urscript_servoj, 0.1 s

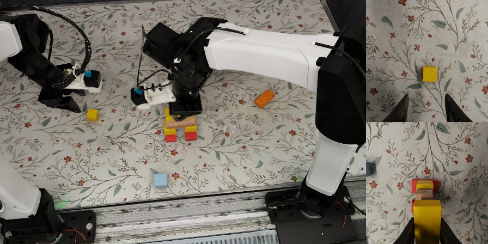R joints 48 105 84 -60 -6 -43, 232 -13 102, 0 18 -98, 100 3 0, 29. L joints -1 102 73 -64 20 100, 304 244 77, -7 -33 -94, -98 18 1, 49. Camera -114 11 708, 46 -5 -88, -10 -100 0
servoj([0.8448, 1.8400, 1.4625, -1.0457, -0.0979, -0.7472]) # right
rq_move(177) # right
servoj([-0.0141, 1.7815, 1.2685, -1.1089, 0.3420, 1.7409]) # left
rq_move(125) # left

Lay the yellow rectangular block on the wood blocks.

servoj([0.8424, 1.8463, 1.4392, -1.0398, -0.0988, -0.7476]) # right
rq_move(196) # right
